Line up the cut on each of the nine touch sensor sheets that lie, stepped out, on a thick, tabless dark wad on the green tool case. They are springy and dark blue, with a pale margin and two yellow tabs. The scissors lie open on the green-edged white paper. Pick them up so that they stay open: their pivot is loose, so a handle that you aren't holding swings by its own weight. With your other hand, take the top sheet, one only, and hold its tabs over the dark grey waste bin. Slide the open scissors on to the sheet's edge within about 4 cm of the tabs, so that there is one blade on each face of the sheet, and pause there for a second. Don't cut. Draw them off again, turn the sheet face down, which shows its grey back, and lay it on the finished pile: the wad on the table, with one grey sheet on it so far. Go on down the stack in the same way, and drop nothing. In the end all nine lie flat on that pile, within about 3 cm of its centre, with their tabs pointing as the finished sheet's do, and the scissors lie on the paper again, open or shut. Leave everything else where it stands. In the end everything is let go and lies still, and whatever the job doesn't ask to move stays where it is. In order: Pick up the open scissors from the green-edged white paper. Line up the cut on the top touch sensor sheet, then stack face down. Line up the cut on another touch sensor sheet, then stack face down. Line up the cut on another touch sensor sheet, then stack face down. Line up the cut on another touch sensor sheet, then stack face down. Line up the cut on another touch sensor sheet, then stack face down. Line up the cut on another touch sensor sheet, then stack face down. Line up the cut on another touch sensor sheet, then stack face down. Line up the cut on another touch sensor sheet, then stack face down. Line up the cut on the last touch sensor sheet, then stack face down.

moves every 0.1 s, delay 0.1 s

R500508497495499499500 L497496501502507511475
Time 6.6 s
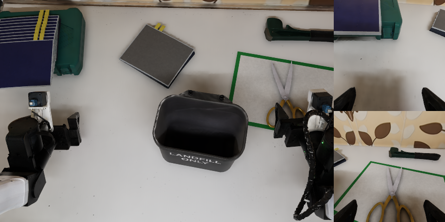C566 R569701342490532594599506509094 L426715343506557582600496496094

R500516494490498498500 L495491502505515522475
R502522491483496497486 L485481504510524540471
R503522489479495496486 L476471505514531554483
R505518490478494495476 L470461509518533565471
R506520488476493495484 L470455512520534571479
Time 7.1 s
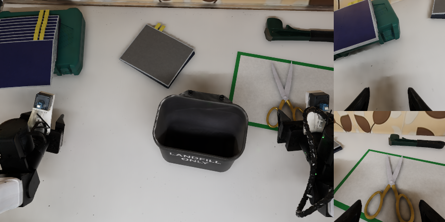C566 R570707341489546588599505510077 L419712343503553585592531477050

R507524486473492494480 L471458515520531574479
R508525484471491494488 L471460517519527576489
R507523487473492494493 L476469520517522568494
R507524488475492494500 L480480522514517561500
R504523491481494496500 L487488520510512542500
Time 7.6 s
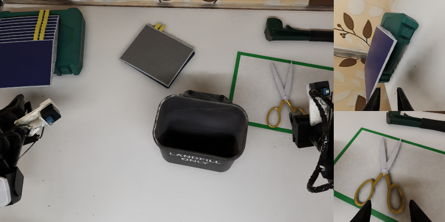C566 R574711341489569572599501514053 L406704348497535594529590468025

R504517494487496498500 L492490518508508526500
R502509496492497499500 L496486513508505514500
R501503498496498500500 L497486509507503508500
L498487506505502504500
L498489505504502502500
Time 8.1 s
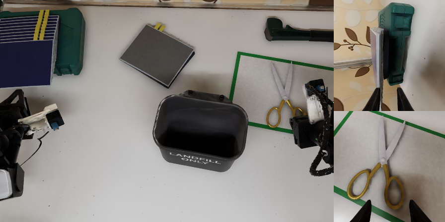C566 R575716340488578562598501518053 L404705352496529596502596471025

L498490505504501502500
L498490505504501501500
L499491504503501501500
L499495503
L500498501
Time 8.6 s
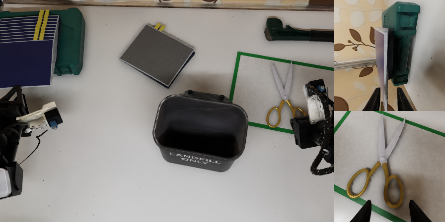C566 R575716339488578561598501518053 L403702353497526596500597474025

hold
hold
hold
hold
R502501506502500500500
R503503511503499499500
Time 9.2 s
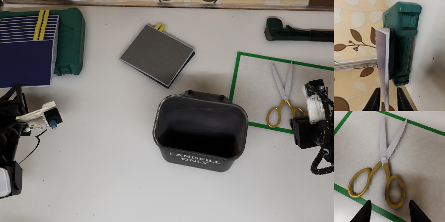C566 R575716339487579560598502519053 L403702353497526597500597474025

R503510515503499499500
R503515517504499499500
R502515512503499500493
R502513506501500500493
R501505504
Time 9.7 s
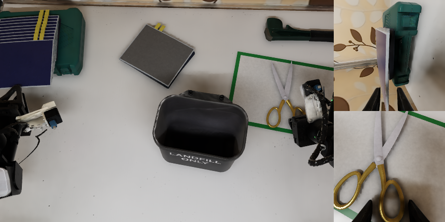C566 R576723343487579560598502519047 L403702353497526597500597474025

R499505501
R499505499
R499505499
R499505498
R499505498
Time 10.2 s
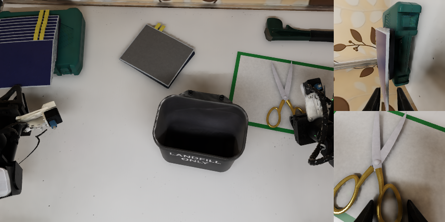C566 R577723344487578561598501519047 L403702353497526597500597474025

R499505498
R499505497
R500505497
R500505496
R500504496
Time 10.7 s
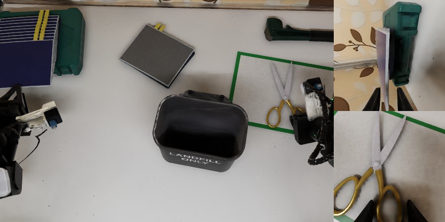C566 R577723344487578562598501520047 L403702353497526597500597474025

R500504496
R501504496
R500503497499500500484 L498500506
R500502498499500500484 L497500512
R500502497498500500461 L497500514
R500502497498500500466 L497504513
R500502497498500500466 L498509506495499498493
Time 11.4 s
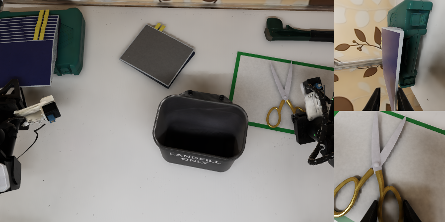C566 R576723344486577562598502520036 L402699357497523597499597477024

R500503497498500500466 L499509502494499498493
R500500493497499499490 L499502501494499498489
R499499490495497498490 L500494502495500498493
R498486488496493495490 L499482506497500499494
R498473485496489492490 L499478508
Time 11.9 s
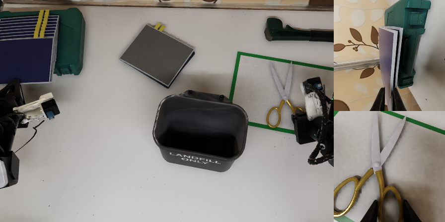C566 R576723344486578561598501520036 L402698358497527596500596473011

R497456482499484488490 L501482509497500498490
R496441487505480486490 L502487509495501498492
R496424494513476484490 L512477505495505497500
R495415497518473482490 L521463501496509497500
R493412494521470480490 L543449487501520497500
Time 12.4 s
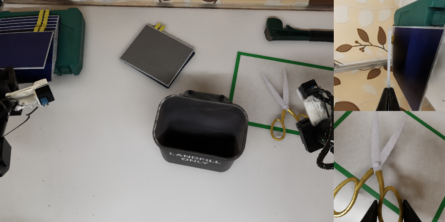C566 R575708336486582555590487542035 L403686361499528596499596472002

R491413490522468479490 L561445475504528498499
R488415486523466477490 L575459462505535497499
R486415484524465475490 L582470456506539497499
R482416481525463473490 L582486450505541497499
R479418479527461470490 L581497446505541497499
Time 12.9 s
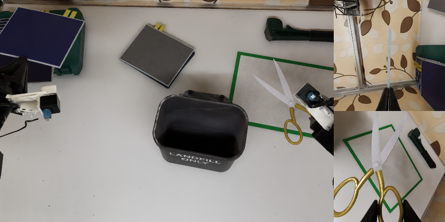C566 R572684330486576564565458564035 L424663350531514594494599488002

R473423477528459468490 L578503446505540496499
R470429475529458466490 L576503446506539495499
R466436474530459466490 L574502452506533494499
R465440473531459465490 L572501456505528494499
R465447475530463469490 L565501465503521495499
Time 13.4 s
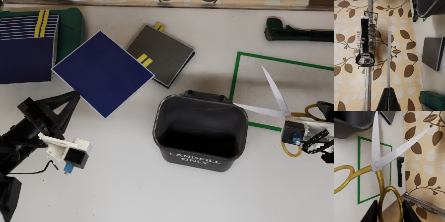C566 R562664320479566573507427568035 L454663329572505569495600498002

R468451477529468473490 L556502473501513496499
R476459483525478481490 L539503484500507497499
R483464488521485489490 L526506490498503498499
R493468495517493495490 L510507499
R497471499514497498490 L503508503497498500499
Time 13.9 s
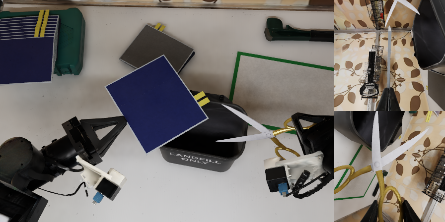C566 R550658311469559574465420549035 L474662317586500552499600503002

R499472500512498500490 L500509503497498500499
R499472500512499501490 L500509503497498500499
R499472500512499501490 L500508502497499500499
R498472500512499502490 L501508502497499500499
R499473501511499502490 L501507501
